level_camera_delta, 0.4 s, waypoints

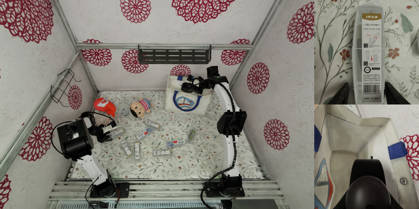R 232 669 715, -61 63 48, 29 -39 88, 41. L -323 871 445, 38 90 21, 48 0 -88, 53. Camera 886, 0 77 64, 100 0 0

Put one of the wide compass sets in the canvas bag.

R486567505483503500459 L502504498498500500457
